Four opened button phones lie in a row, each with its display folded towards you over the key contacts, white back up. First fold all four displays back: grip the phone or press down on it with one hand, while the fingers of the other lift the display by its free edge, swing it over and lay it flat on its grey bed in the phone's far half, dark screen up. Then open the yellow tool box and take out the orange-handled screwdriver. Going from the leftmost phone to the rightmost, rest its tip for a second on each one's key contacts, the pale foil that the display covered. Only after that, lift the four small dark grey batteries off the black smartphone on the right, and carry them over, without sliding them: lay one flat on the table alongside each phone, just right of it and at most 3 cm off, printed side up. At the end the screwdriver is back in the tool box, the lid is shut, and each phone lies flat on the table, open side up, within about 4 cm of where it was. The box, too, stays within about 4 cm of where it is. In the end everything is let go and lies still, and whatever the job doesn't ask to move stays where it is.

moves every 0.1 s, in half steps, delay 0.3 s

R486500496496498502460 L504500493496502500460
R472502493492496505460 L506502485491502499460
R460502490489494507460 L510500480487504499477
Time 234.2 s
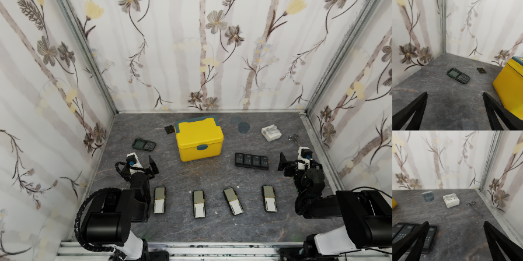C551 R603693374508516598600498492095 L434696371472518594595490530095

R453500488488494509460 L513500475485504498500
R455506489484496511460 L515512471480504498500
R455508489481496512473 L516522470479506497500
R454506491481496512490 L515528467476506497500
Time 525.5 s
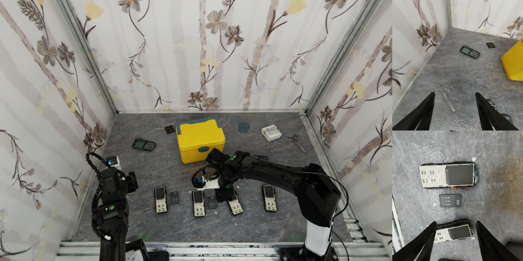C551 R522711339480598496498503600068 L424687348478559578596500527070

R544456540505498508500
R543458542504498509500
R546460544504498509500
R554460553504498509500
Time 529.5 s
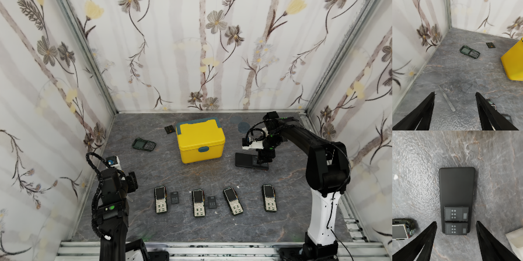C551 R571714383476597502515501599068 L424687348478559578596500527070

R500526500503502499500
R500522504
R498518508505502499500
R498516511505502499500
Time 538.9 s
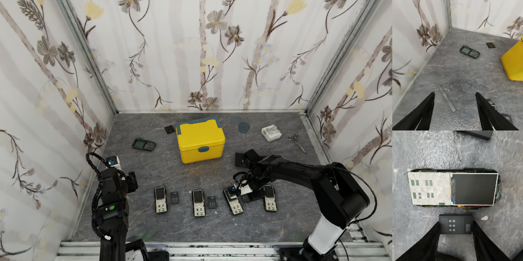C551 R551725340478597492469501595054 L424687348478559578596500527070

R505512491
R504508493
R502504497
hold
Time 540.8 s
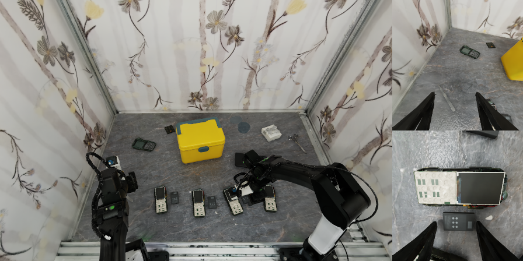C551 R552723338479597490469503595068 L424687348478559578596500527070

R525442524501510498500
R540444547501516498500
R551444563503520499500
R552446566503522499500
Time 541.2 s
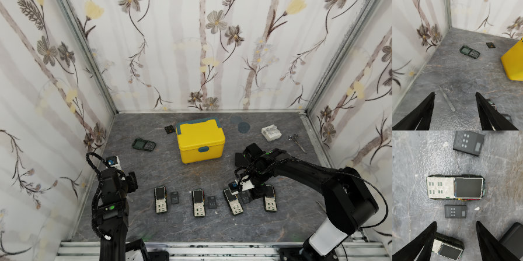C551 R551714340478597491469502595068 L424687348478559578596500527070

R553462564498520499500
R554476562495520497500
R556482566495520497500
R542484546497514498500
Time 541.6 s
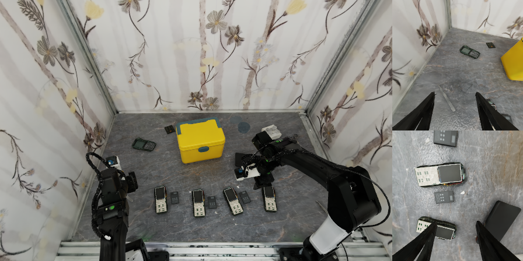C551 R558706350476597496481499598068 L424687348478559578596500527070

R541486548498516499500
R545490553498518499500
R552492568498522499500
R543492553500518500500
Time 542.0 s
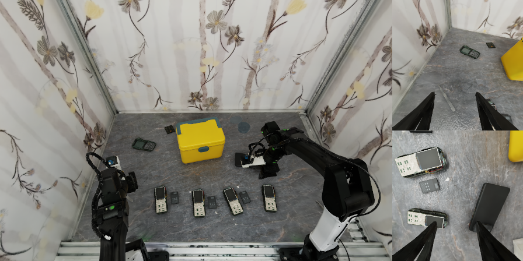C551 R566705360476597498492501600068 L424687348478559578596500527070

R541496552500518500500
R539498551498518499500
R540500561498518499500
R539500549498516499500
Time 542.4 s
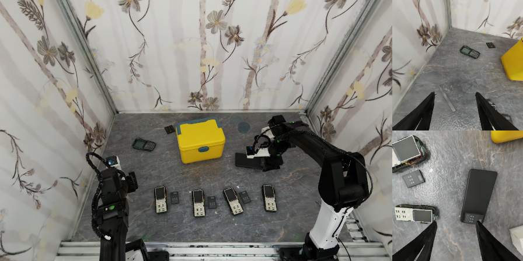C551 R573705369476597500502501600068 L424687348478559578596500527070

R533506534498514499500
R526510523498512499500
R521512524498510499500
R518512525500510500500
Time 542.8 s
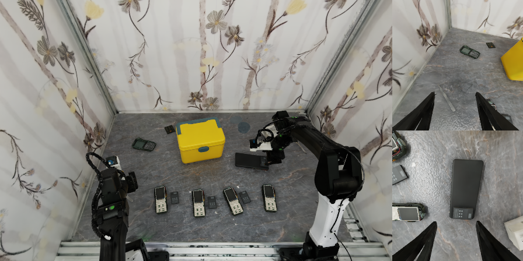C551 R578707378476597502509501600068 L424687348478559578596500527070

R513508524503508499500
R511506521504506500500
R509508517504504500500
R509512512
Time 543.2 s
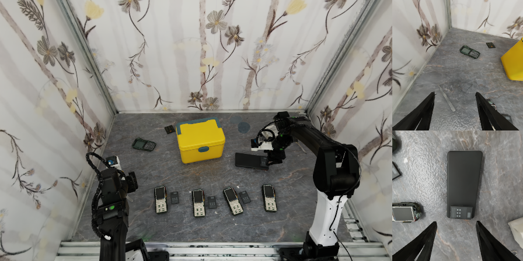C551 R580711379476597500512503599068 L424687348478559578596500527070

R509518508
R509518505
R508514502
R507508504
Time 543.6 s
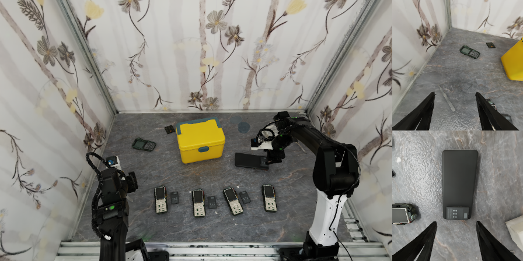C551 R580712381476597502512501599068 L424687348478559578596500527070

R508504502
R508502502
R508502502
R508502502
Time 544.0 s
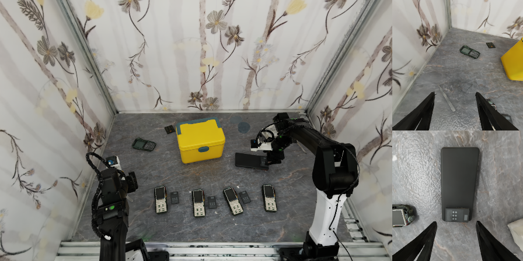C551 R580713381476597502512501599068 L424687348478559578596500527070

R506502501
R504502500
hold
hold
hold
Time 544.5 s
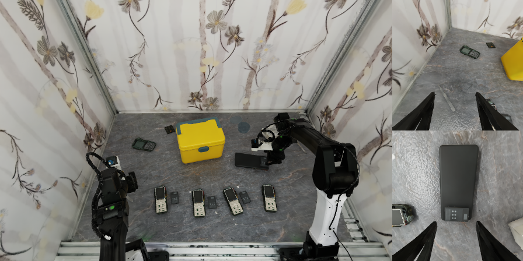C551 R581714381476597502513501599068 L424687348478559578596500527070

R500512500501502498500
R502524501503504499500
R502526501
R502526501
R501522505
R500522504
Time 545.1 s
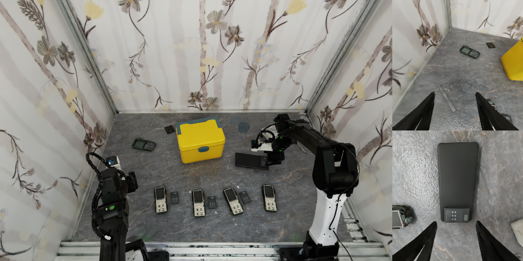C551 R581716381476597502515501599068 L424687348478559578596500527070

R501518503
R501518503
R501518503
R502516501
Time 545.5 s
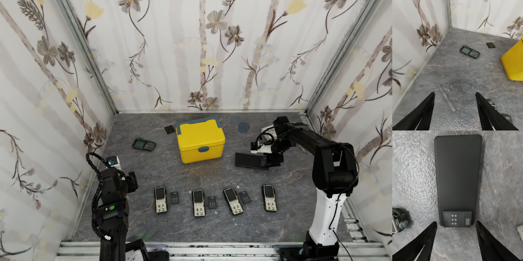C551 R581719381476597503516501599068 L424687348478559578596500527070

R500514500
R500512500
R502508501
R500508500
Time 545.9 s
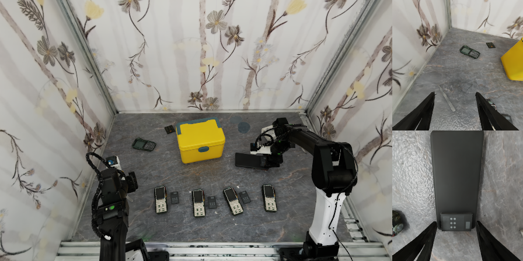C551 R581721381476597503516500599068 L424687348478559578596500527070

R500506500
R501506498
R501504498
R501504498
